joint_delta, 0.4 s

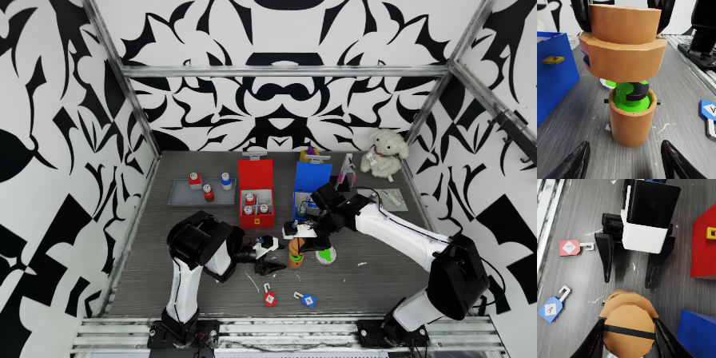R joints 36 90 67 -49 -29 -59, 228 -38 131, -6 55 -83, 99 17 4, 41. L joints -29 119 24 75 55 16, 225 14 34, 3 -97 -22, -100 -4 2, 63. Camera -128 72 892, 63 -1 -78, -1 -100 1

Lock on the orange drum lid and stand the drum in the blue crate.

R502513469524484499489 L506509501511525513501
